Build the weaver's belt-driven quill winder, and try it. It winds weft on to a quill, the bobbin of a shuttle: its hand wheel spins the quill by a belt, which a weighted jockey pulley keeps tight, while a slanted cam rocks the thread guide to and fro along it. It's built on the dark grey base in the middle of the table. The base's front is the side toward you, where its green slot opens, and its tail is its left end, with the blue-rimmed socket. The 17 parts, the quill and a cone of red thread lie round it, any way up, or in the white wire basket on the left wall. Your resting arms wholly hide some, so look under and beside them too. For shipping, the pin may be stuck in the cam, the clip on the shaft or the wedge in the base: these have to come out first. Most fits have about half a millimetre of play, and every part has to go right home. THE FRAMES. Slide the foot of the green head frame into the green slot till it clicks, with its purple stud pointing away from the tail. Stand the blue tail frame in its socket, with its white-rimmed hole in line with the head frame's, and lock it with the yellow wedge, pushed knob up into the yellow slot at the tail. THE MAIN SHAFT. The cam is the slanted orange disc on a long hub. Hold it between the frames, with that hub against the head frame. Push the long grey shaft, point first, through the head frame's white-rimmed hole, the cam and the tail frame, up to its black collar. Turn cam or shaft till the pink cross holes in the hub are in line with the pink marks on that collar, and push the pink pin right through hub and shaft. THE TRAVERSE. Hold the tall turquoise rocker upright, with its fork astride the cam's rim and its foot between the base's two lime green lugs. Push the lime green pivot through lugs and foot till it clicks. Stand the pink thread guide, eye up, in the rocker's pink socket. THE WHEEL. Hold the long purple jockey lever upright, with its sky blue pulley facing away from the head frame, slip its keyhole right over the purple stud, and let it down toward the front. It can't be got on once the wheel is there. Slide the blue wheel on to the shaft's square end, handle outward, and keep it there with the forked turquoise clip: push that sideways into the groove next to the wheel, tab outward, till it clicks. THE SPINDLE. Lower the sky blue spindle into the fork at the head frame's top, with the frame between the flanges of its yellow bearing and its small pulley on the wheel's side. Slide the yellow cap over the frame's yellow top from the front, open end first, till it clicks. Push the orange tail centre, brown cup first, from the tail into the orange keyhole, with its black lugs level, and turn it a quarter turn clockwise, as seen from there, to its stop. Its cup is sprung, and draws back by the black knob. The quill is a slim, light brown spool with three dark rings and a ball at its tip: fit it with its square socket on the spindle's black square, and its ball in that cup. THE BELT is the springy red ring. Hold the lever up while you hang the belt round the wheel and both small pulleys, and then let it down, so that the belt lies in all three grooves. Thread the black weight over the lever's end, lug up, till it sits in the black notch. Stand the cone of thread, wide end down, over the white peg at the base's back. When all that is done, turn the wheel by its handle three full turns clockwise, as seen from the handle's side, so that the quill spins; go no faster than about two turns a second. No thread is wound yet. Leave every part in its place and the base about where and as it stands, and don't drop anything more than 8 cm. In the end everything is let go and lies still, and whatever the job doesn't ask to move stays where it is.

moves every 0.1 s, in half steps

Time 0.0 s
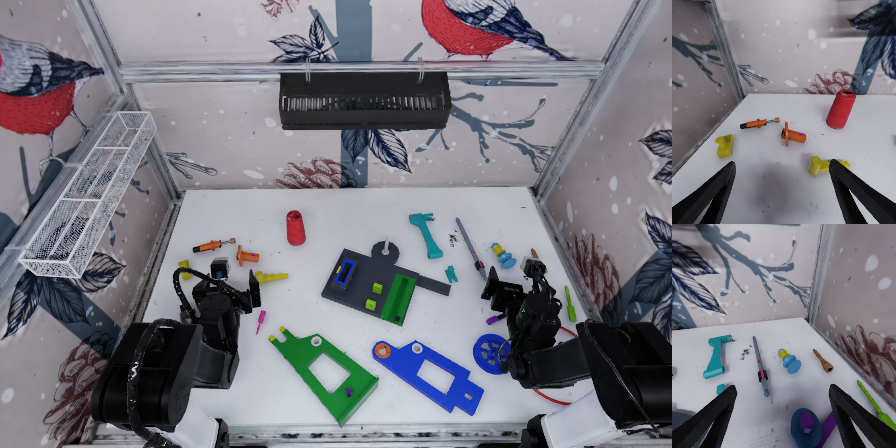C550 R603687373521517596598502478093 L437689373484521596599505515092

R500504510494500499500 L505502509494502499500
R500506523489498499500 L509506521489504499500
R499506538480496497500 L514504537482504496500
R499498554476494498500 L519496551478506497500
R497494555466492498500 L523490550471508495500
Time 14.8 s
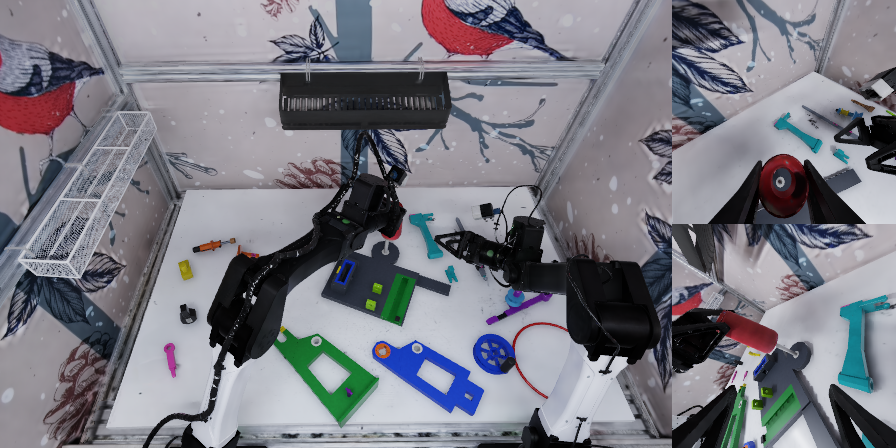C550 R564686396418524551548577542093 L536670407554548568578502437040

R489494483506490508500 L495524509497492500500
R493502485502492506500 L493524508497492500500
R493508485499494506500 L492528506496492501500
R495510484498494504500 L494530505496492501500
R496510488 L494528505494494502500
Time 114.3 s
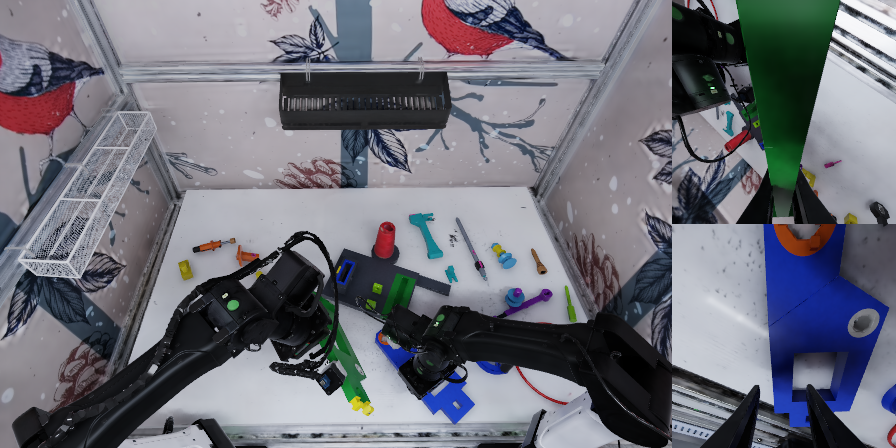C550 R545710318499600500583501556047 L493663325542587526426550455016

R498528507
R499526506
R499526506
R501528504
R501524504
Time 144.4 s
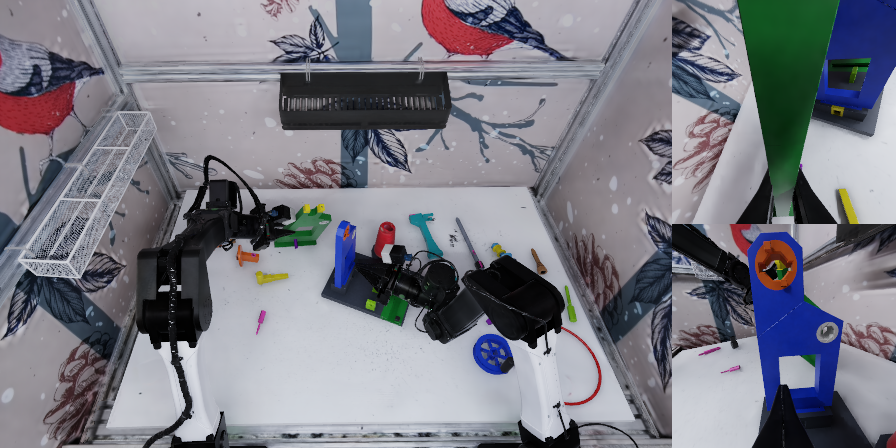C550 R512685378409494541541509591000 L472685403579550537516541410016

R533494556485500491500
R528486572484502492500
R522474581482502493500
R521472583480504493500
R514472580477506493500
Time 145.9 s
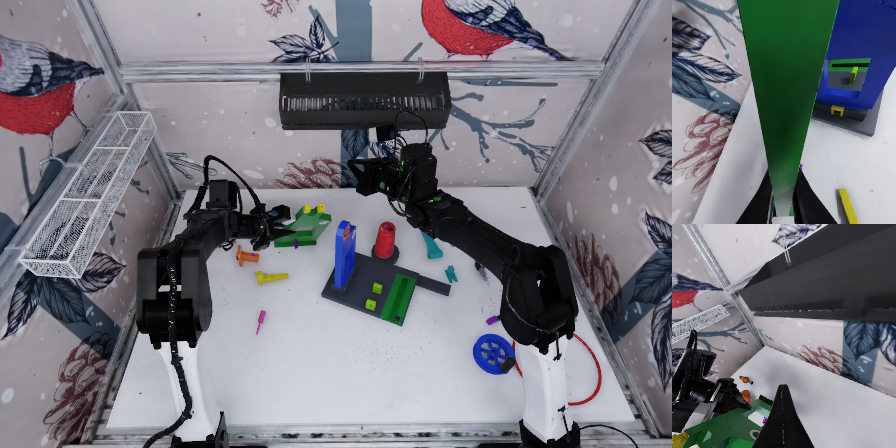C550 R505642420431516571571536561000 L472685403579550537516541410016

R461542442438566462500
R484566414445568451500
R505570398455568441500
R529566390468564436500
R545546385480560435500
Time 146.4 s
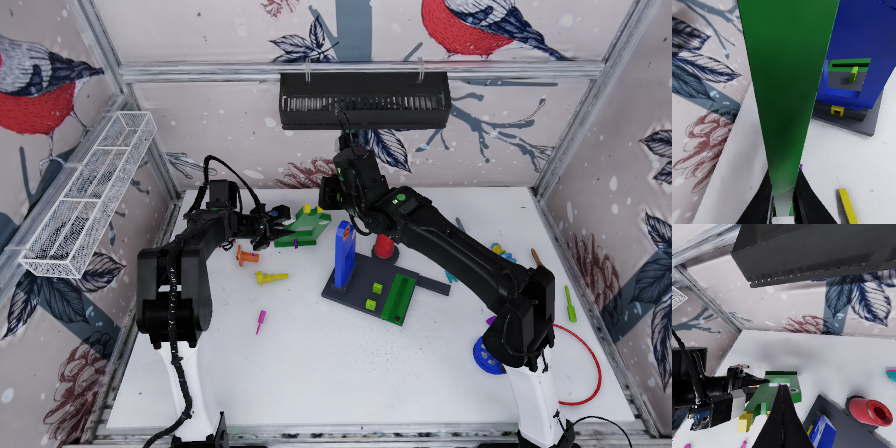C550 R496643399465548580593526525000 L472685403579550537516541410016

R555530395491552436500
R560512404499544440500
R556510435505534454500
R550514457505526464500
R540522480505520476500
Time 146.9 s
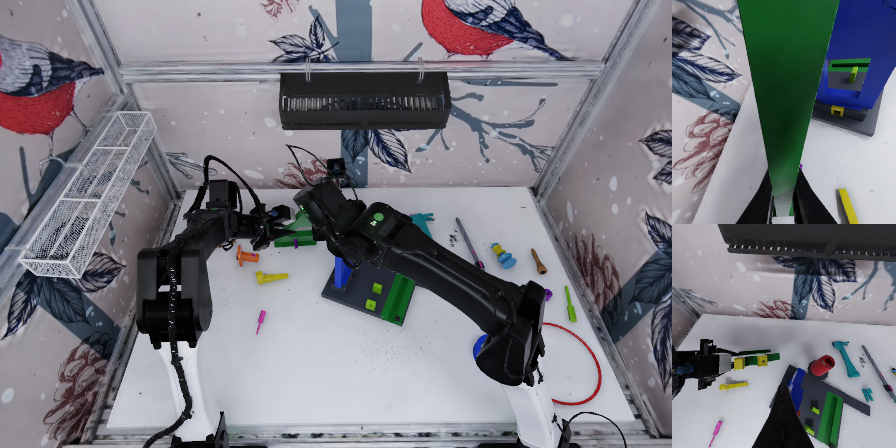C550 R501644383494554584600500507000 L472685403579550537516541410016

R530526490505514484500
R518520494504508489500
R506510495504504495500
hold
R498494497
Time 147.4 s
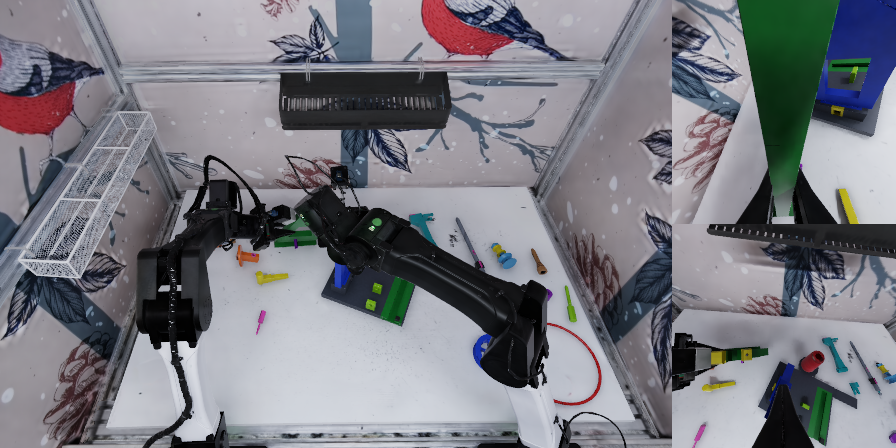C550 R504647383500555584600494503000 L472685403579550537516541410016

R499496496
R499496496
hold
hold
hold
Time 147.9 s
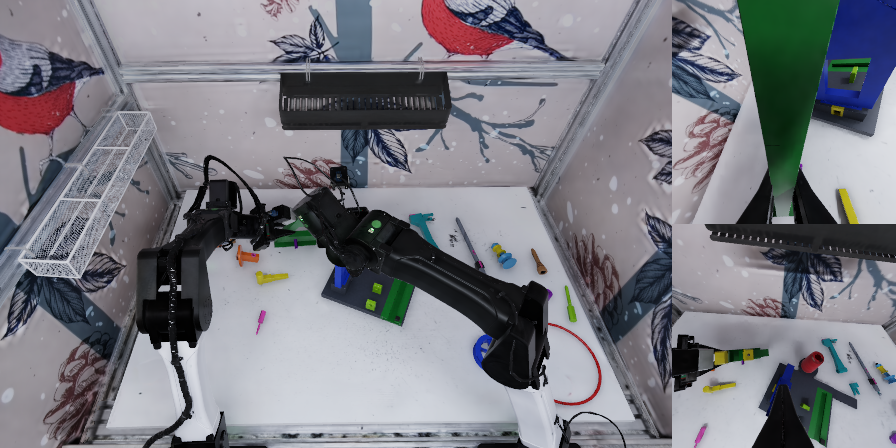C550 R504646382501553585600494503000 L472685403579550537516541410016

hold
hold
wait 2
R500506500
R499510498
R500514497500500497500
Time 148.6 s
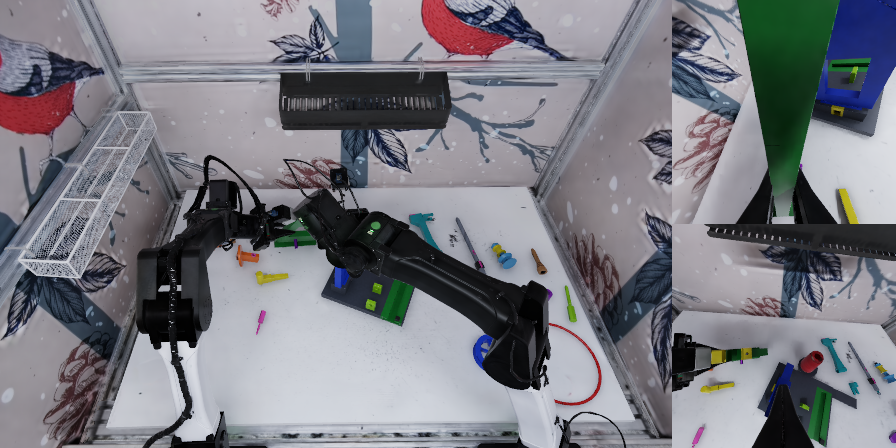C550 R504648382501553585600494502000 L472685403579550537516541410016

R499514496
R498514497
R498514497
R497508500
R498508504
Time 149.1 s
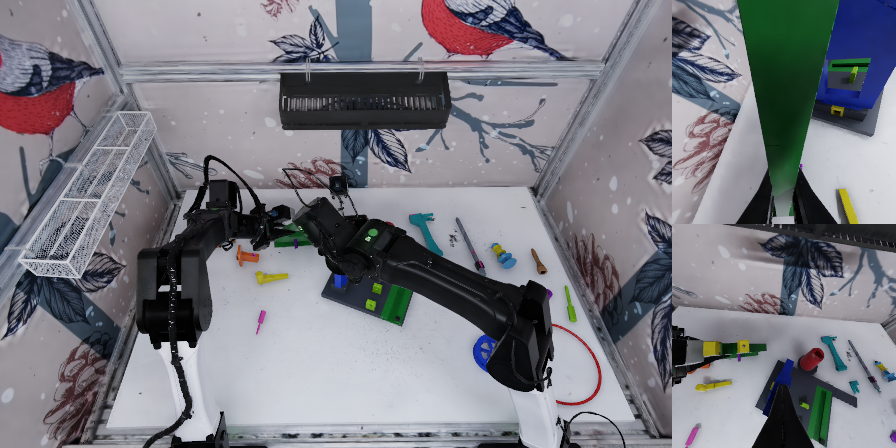C550 R504651381502553585600492502000 L472685403579550537516541410016

R498510507
R499514508499500498500
R500516507
R500516507
R500516507
R500516507
R500514507
R500516507
R501514504
R498514504
R497514502
R497514502
R497514502
R497514502
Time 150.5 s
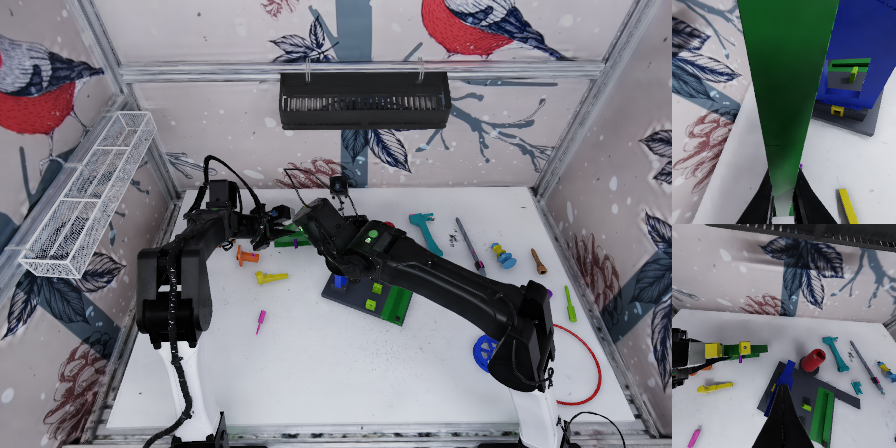C550 R504651381501552585600494502000 L472685403579550537516541410016

R497512502
R498512501
R500512500
R500512500
R500512500
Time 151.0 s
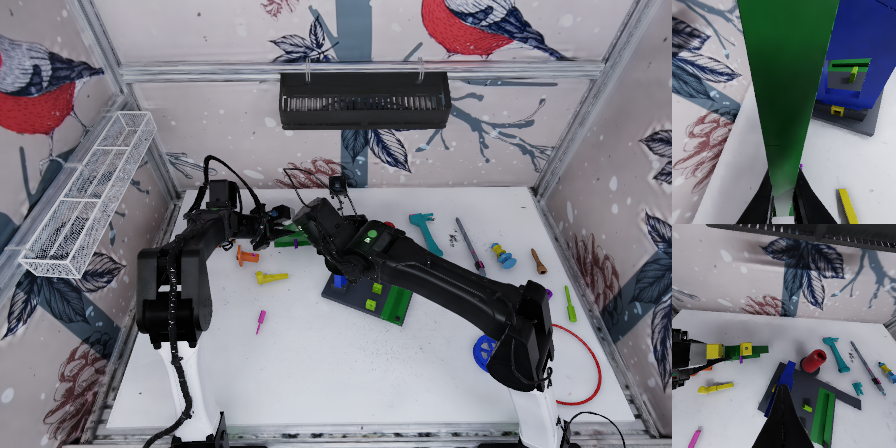C550 R504651382501552586600494502000 L472685403579550537516541410016

R500512500
R502512499
R502512499
R502512499
R502510499
R502510499
R502500499
R502490499
R503482500500500500500
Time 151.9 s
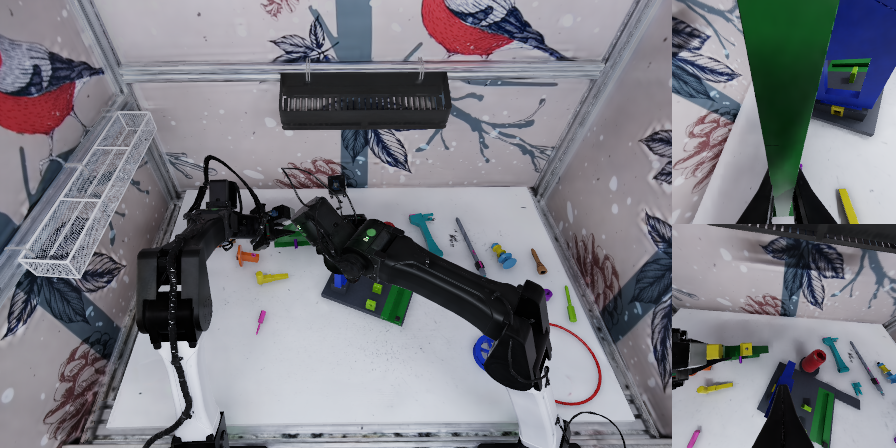C550 R504651382502552585600493502000 L472685403579550537516541410016

R503474500
R503474498
R503474498
R504474499
R503474498
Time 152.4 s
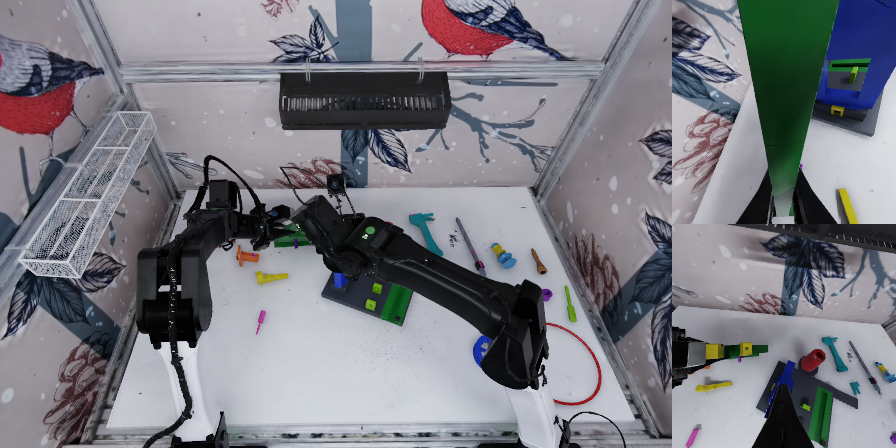C550 R504651382502553585600492503000 L472685403579550537516541410016

R502474499
R502474499504502505500
R500474500505502506500
R498476501506502505500
R498476501508502507500
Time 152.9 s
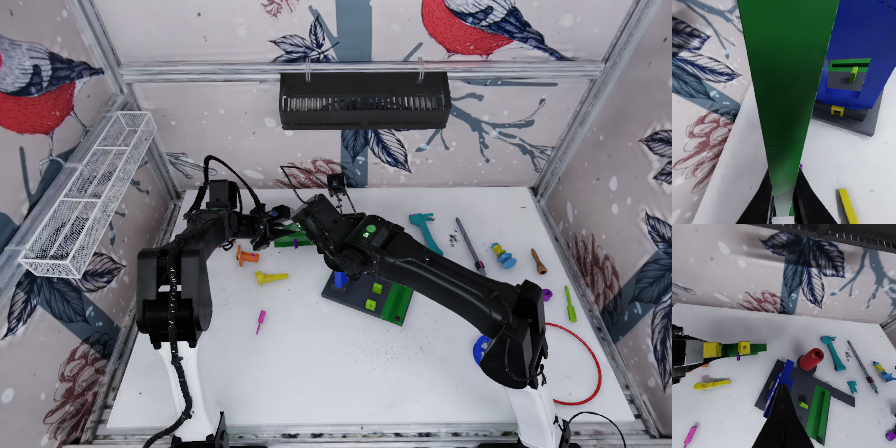C550 R504651382503554584599490503000 L472685403579550537516541410016

R498476501508502507500
R500478503506502508500
R500478503505502506500
R501480502506502505500
R501482502505502504500
R503488500
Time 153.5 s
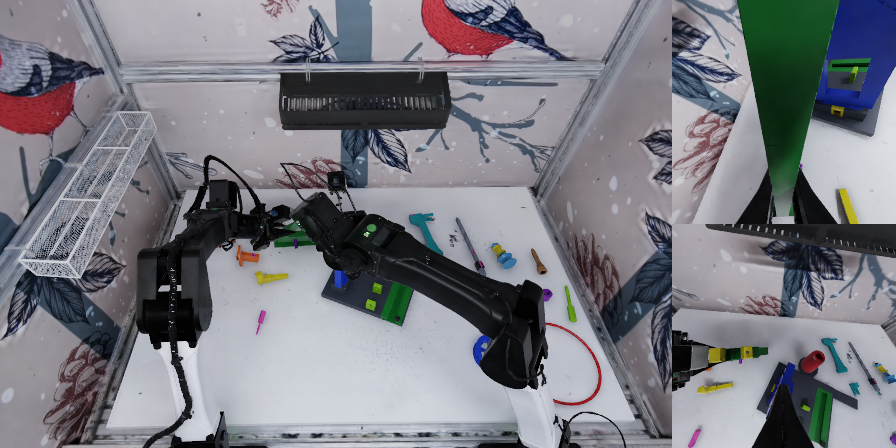C550 R504649382502553585600492502000 L472685403579550537516541410016

R506492501
R504492499
R503492498
R503494498
R503494498
R503494498
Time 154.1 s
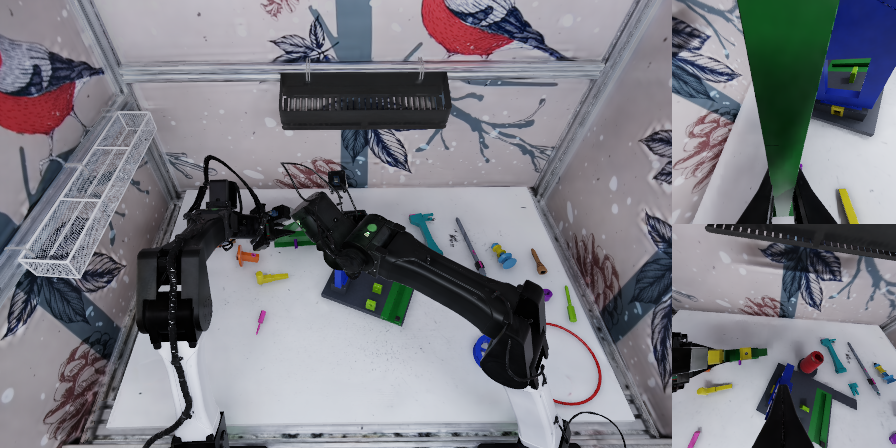C550 R504648382503552585600492502000 L472685403579550537516541410016

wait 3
R500504500
R500504500
R500504500
R500504500
R500504500
R500504500
R500504500
R496508495498498501500
R495514491
R495520491
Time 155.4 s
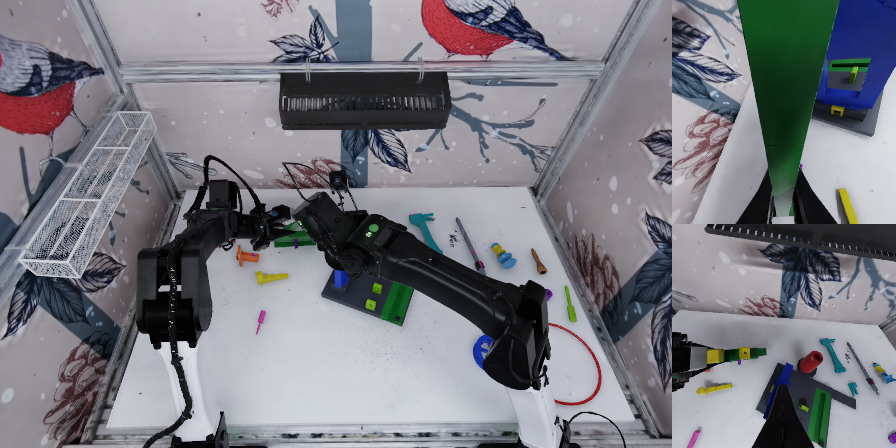C550 R505649382503552585600492502000 L472685403579550537516541410016

R494522492
R491514495
R489512496
R488514494498496501500
R490520493496496498500
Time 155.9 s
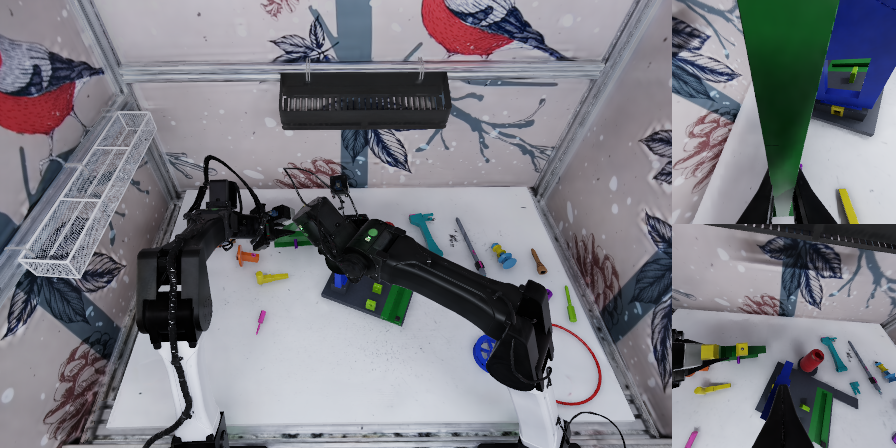C550 R505651382503552585600493501000 L472685403579550537516541410016

R490522493495496496500
R490522493495496496500
R490522493496496498500
R490522493496496498500
R490522493495496496500
R491522492495496496500
R491522492495496496500
R491522492495496496500
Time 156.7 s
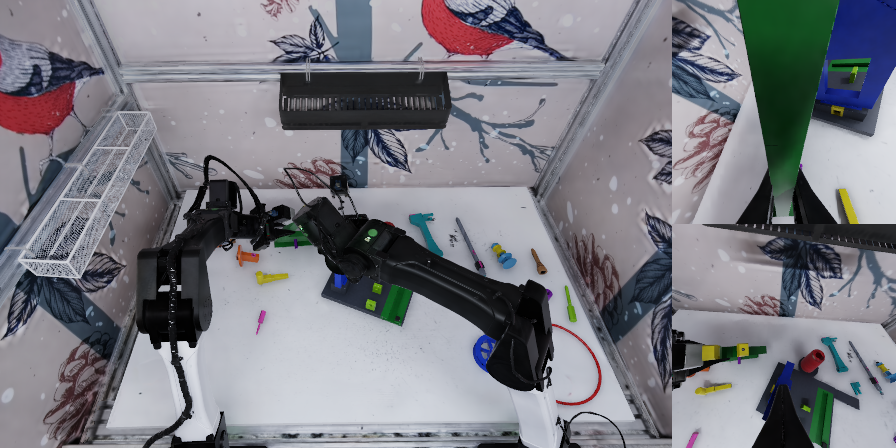C550 R504651382502552586600493501000 L472685403579550537516541410016

R492522493495496496500
R494522492495496496500
R494522492494496495500
R497520492494496495500
R497520492494496495500
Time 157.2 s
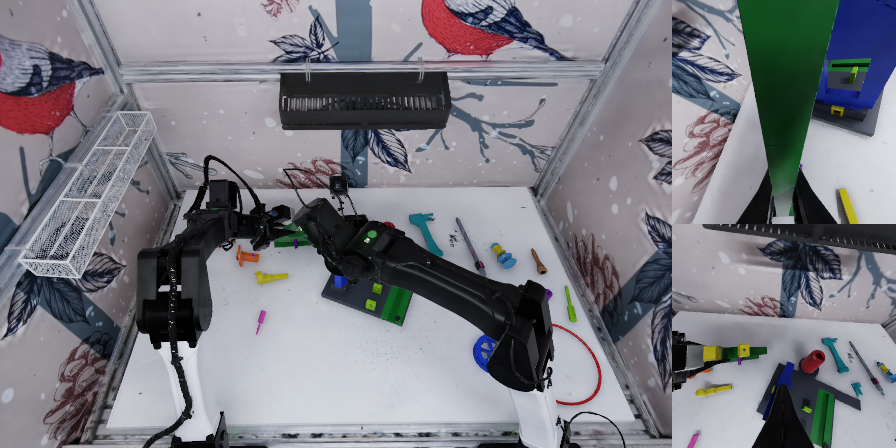C550 R504651382502551586600494501000 L472685403579550537516541410016

R497520492494496495500
R498518494494498495500
R498518494494498495500
R496518495494498495500
R496516495495498496500
R496516495495498496500
R496516495495498496500
R498516497495498496500
R498514497495498496500
R498516497495498496500
R498516497495498496500
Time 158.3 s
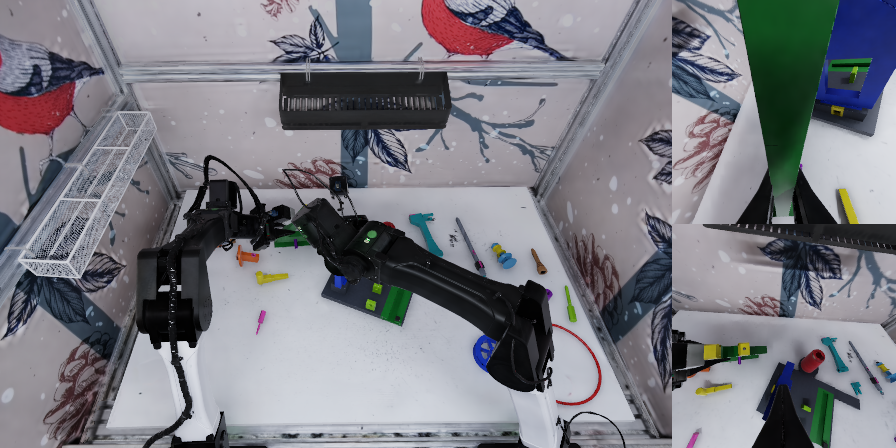C550 R504651382503551586600493501000 L472685403579550537516541410016

R496514498
R496516498
R496514498
R496514498
R496502501497498500500
R496490501
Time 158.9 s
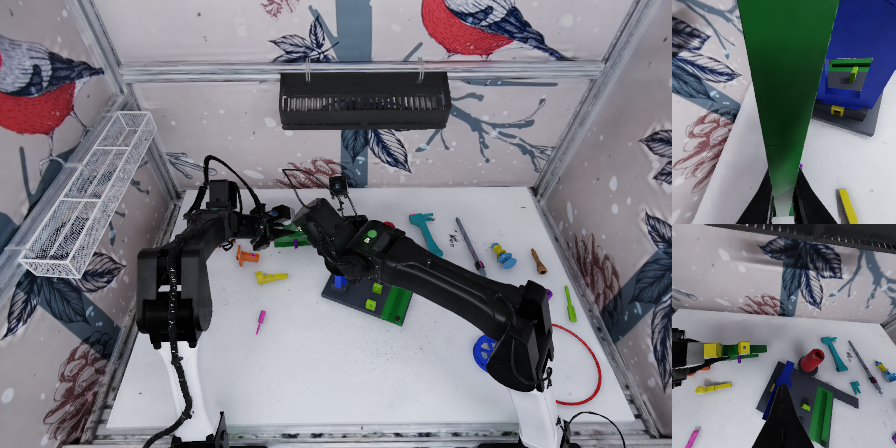C550 R504651381502552585600493502000 L472685403579550537516541410016

R496480501501500502500
R498470504
R499470506506502505500
R500472507508502507500
R500472510509504508500
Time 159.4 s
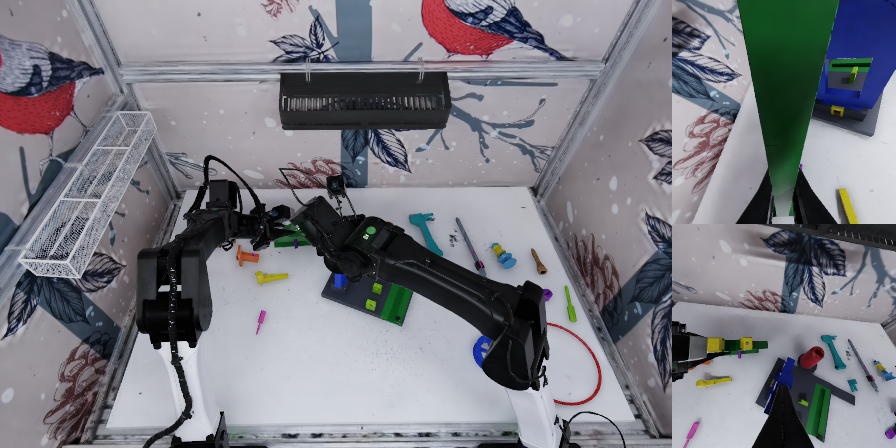C550 R504651380502555584599491504000 L472685403579550537516541410016

R500472510509504508500
R500472510509504508500
R500472510509504508500
R500472510509504508500
R499472508509504508500
R502472509509504505500
R502474509509504505500
R503474510509504505500
R505474509509504505500
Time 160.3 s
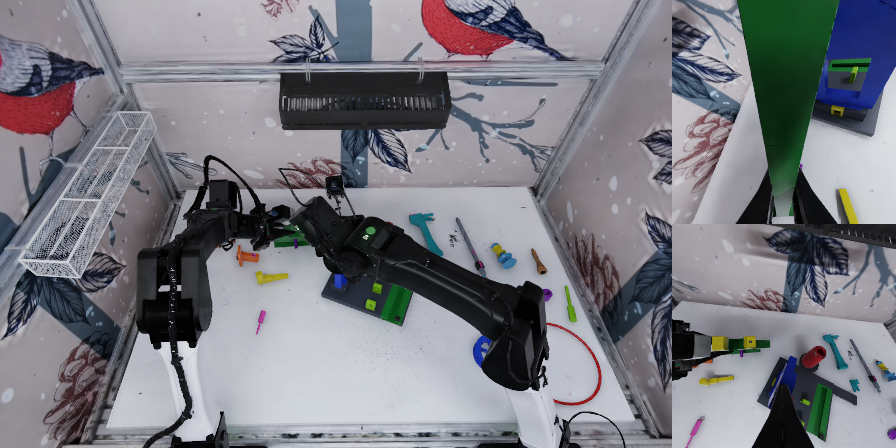C550 R503651380501555583600492505000 L472685403579550537516541410016

R505476509509504505500
R505476509508504504500
R506480508507504502500
R508482507506504501500
R508490504
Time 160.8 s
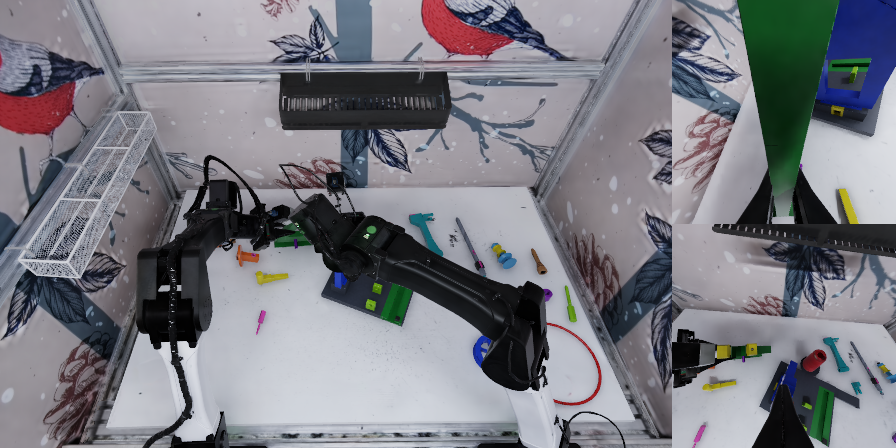C550 R503649381501553585600494503000 L472685403579550537516541410016

R507494502
R506496501
R503498500
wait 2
R507504502
R512510506
R507518502
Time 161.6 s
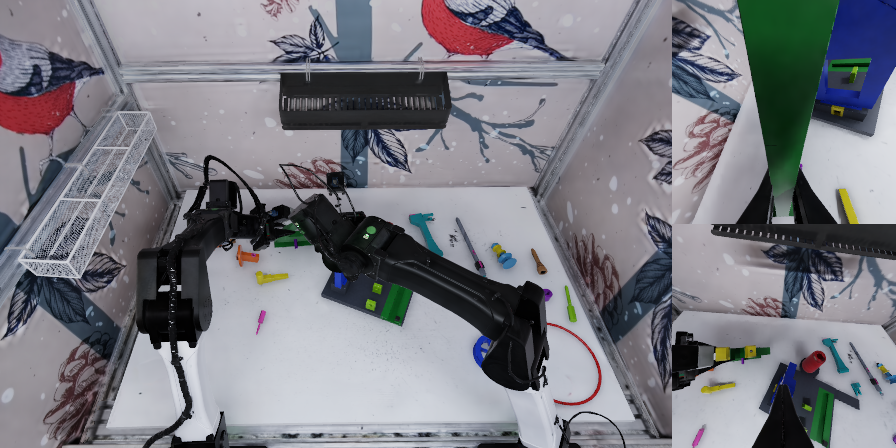C550 R503649382502552585600493502000 L472685403579550537516541410016

R503522498
R499512496
R501512494
R504518492498498497500
R505524491494498495500
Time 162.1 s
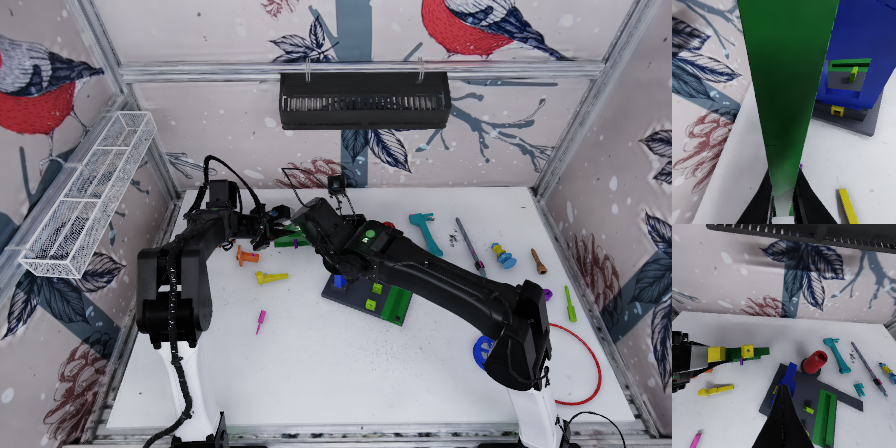C550 R503651382502551586600494502000 L472685403579550537516541410016

R505530491491496492500
R504530489491496492500
R505530491491496492500
R505530491491496492500
R504530489491496492500
R504530489491496492500
R504530489491496492500
R505530491491498492500
R503530490491496492500
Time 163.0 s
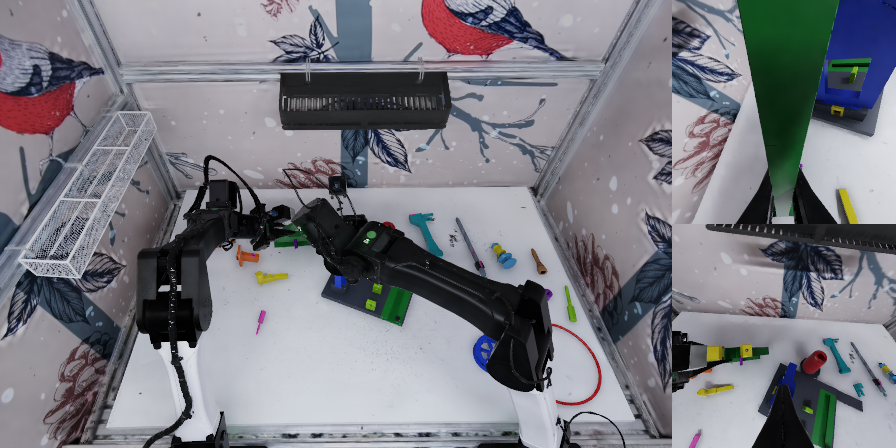C550 R504651382502551586600494502000 L472685403579550537516541410016

R501528492491496492500
R501528492491496492500
R502526493491498492500
R501526494492498493500
R501524494492498493500
R501524494492498493500
R501524494492498493500
R501524494492498493500
R501524494492498493500
R501524494492498493500
R501524494492498493500
R501524494492498493500
R501524494492498493500
R502510496494498495500
R503496498496500495500
R503482498498500497500
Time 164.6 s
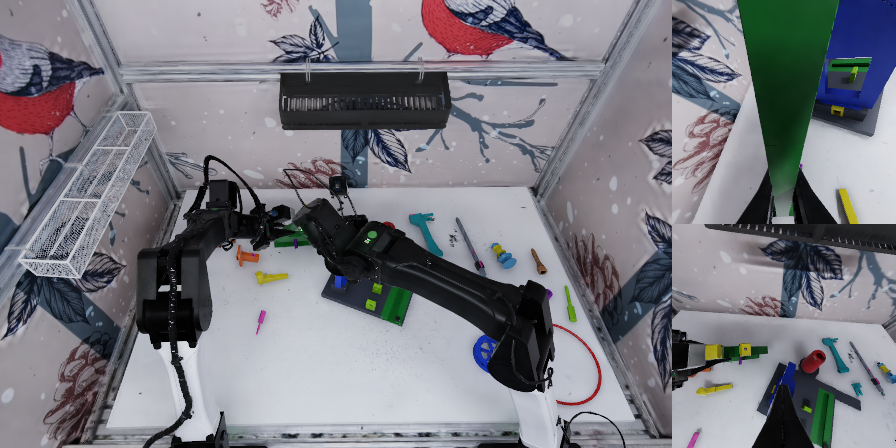C550 R504651381502552586600493502000 L472685403579550537516541410016

R500470500500500500500
R496472505
R495474509506502505500
R491474512509504508500
R491474512509504508500
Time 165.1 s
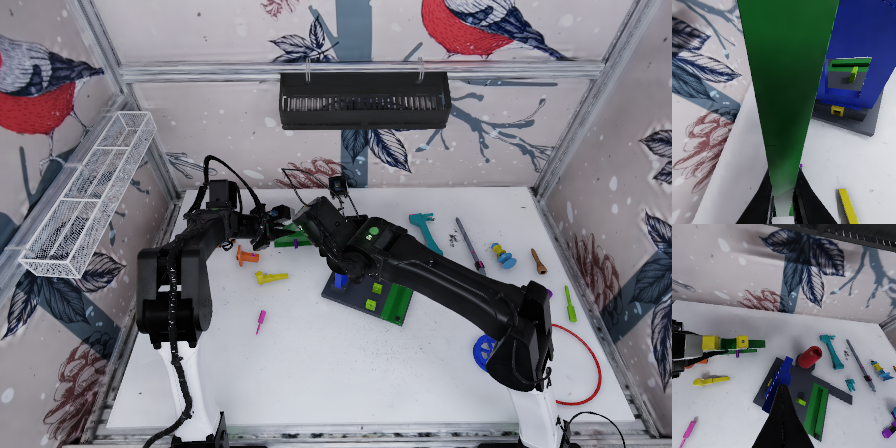C550 R505651380502555583599490504000 L472685403579550537516541410016

R491474512510504510500
R490474513510504510500
R490474513510504510500
R491474512510504510500
R495474509509504508500
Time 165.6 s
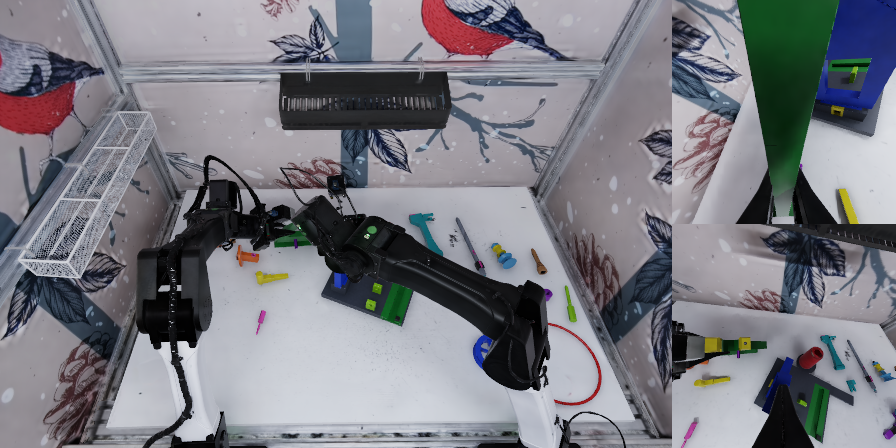C550 R504651381502555584599490504000 L472685403579550537516541410016

R498474507509504508500
R498476507509504508500
R499478506508502507500
R501482504506502505500
R501486502
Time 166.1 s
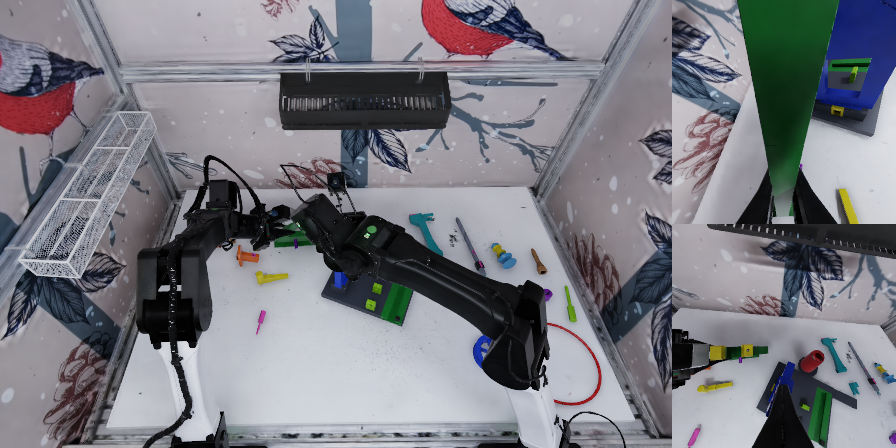C550 R504649382502552585600492502000 L472685403579550537516541410016

R503490500
R503492498
R503494498
R503496498
R503496498
R503496498
R503496498
R503496498
R503496498
R503496498
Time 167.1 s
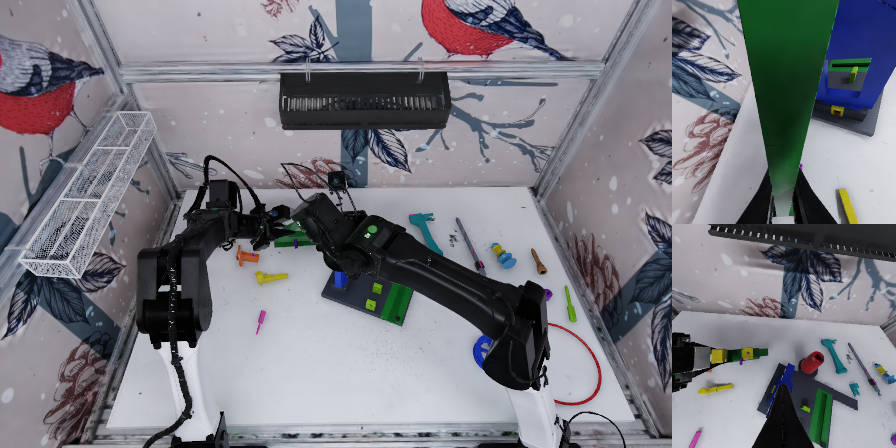C550 R504648382502551586600493502000 L472685403579550537516541410016

hold
hold
R500504500
R500506500
R499504498
R499504498
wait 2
R500492497498500501500 L511478501496498495490
R500480497498500504500 L520456503494494489490
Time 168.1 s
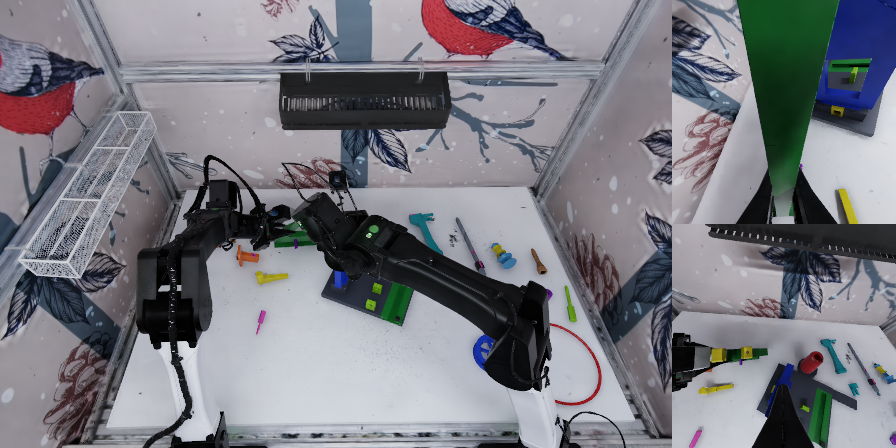C550 R504648382502552586600493502000 L472685403579550536517539410016

R509468488494496515500 L532414506487488477490
R514456482491492525500 L543374507486484468490
R526470468482486539500 L554322501486484458490
R534484459475482547500 L560282496485484451490
R537524456468480550500 L562268482484488447490
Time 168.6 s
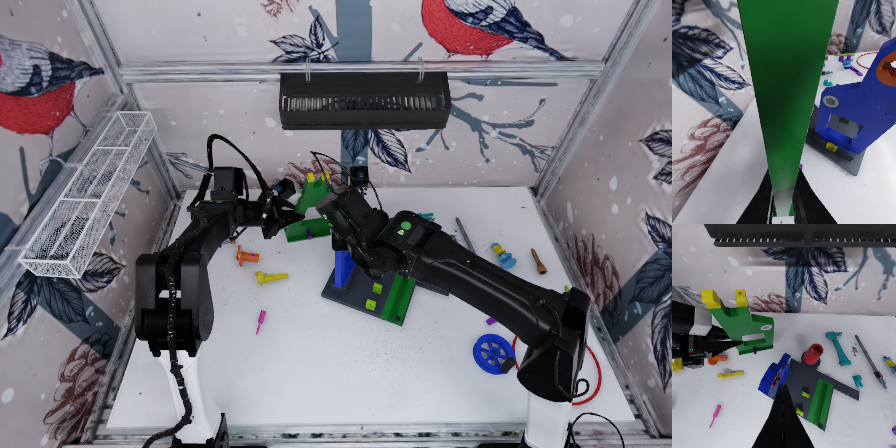C550 R511643376489558581599508508000 L480667403583541539533520408016

R524550459463478551500 L564278471480490447490
R516594455457478546500 L559310462476494453490
R509618453452478542500 L557336459476496458490
R513632445450480541500 L555362460477496467490
R516632439448482540500 L554374459479494473490
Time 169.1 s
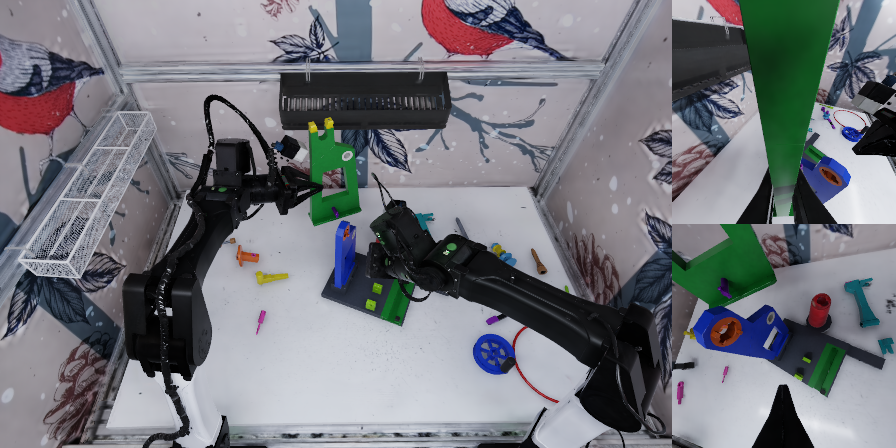C550 R523666365472576559595529509000 L492641397590526536539494408016

R521624429449484542500 L558386461484492479490
R521614426449488542500 L558394461488490484490
R521602419453490541500 L557412466491484492490
R519594417455492540500 L559426465490482497490
R513574422460492536500 L571436448486486498490
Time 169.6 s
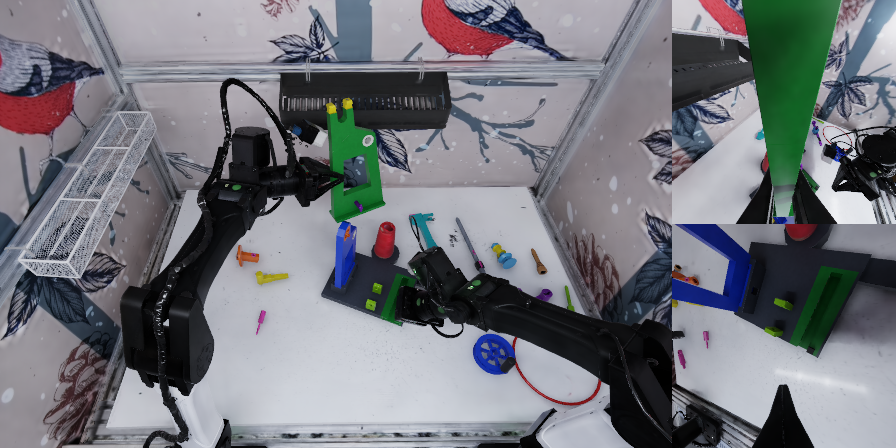C550 R535693348458585531589545498000 L505630391589526537542482411016

R508558428464494535500 L575450437479486499490
R499536446473494531500 L564466433473476501490
R497526454478496527500 L550472437471466502490
R489508476486496521500 L537502426460452508490
R486498488492498516500 L527536416449440512490
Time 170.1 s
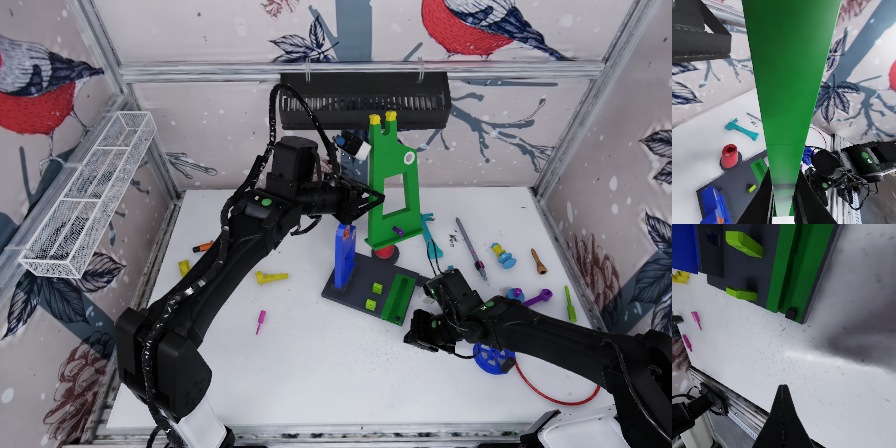C550 R538702338448584518584554490000 L522629372586537536549463421016

R485492497497498512500 L502582410443426521490
R488494497497498510500 L477614414443414531490
R490496497496498508500 L436626420455402540490
R492498496495498506500 L409620424469396544490
R493500498496498505500 L376600427490396546490
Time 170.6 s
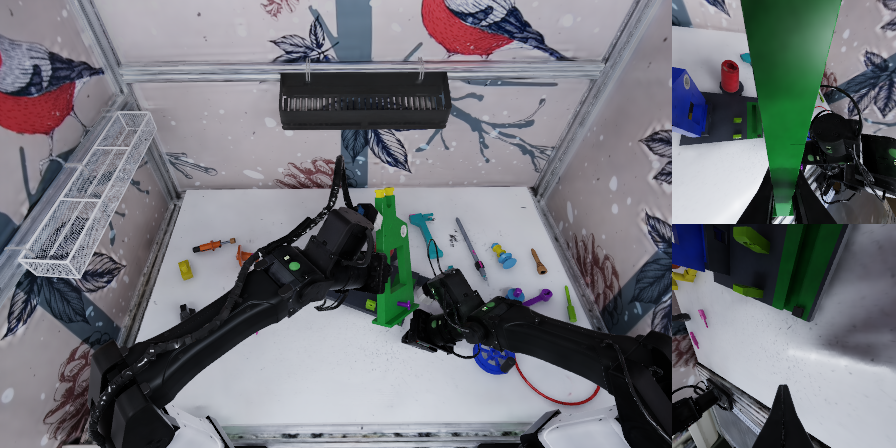C550 R537701338445582517582557490000 L522652346556568546582458461016

R494500502 L356584427505396546490
R495498504 L338568427527404545490
L328538443551408544490
L334496458578426533490
L347462469597442524490
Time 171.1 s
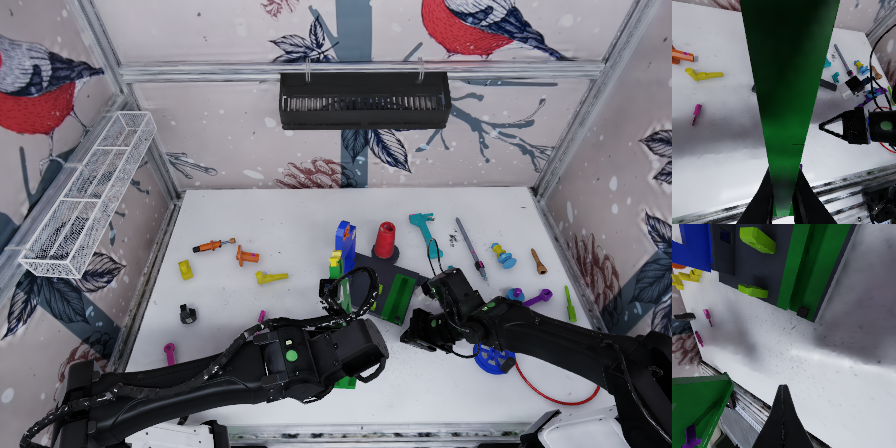C550 R536701338443581517581559491000 L501668324516572568599486492016

L396448474601470513490
L439444474596494507490
L501472479576510507490
L542498483556520507490
L567522499541518504490
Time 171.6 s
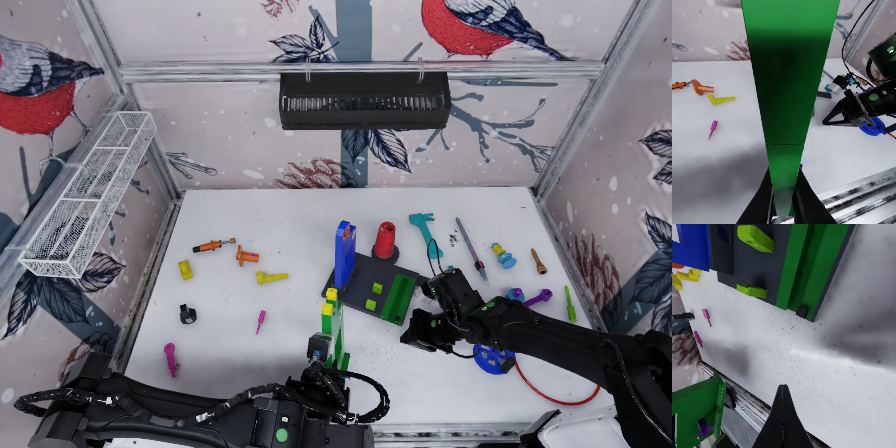C550 R536701338444581516581558491000 L499672313521548585598495479016

L579536510532516503490
L578534523530512500490
L577528532529510495490
L566520540528508494490
L557516542528508491490
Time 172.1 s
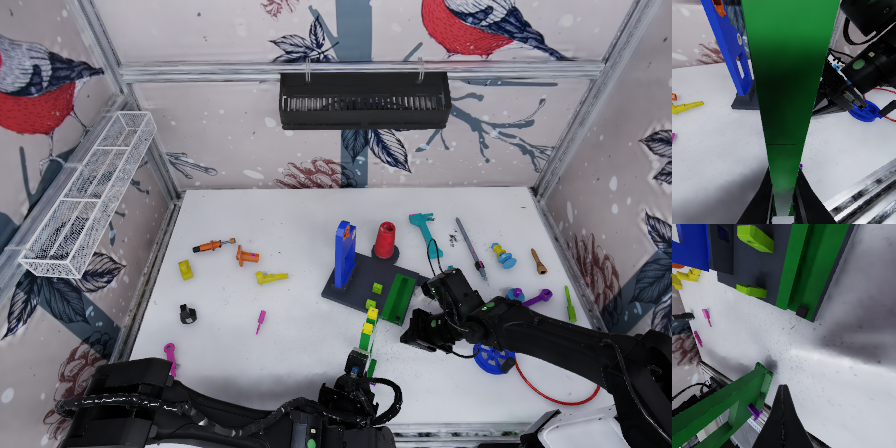C550 R536701338444581516581558491000 L513686315531543585594500466016

L549506543528506491490
L541500547527504489490
L533494550526500488490
L525496552523498490490
L516498551520496493490
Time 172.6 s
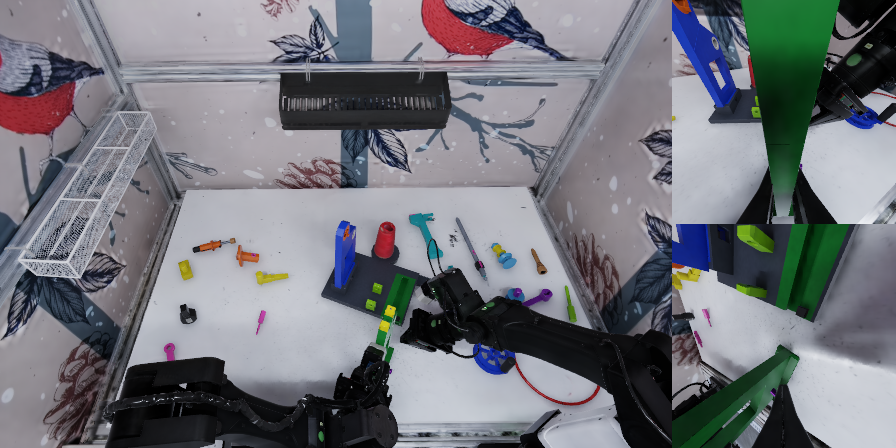C550 R536701338444581516581558491000 L521691323538534586592500460016

L511502550516496495490
L505500549515494496490
L502500549513494500490
L497498535511494501490
L493496523508492501490
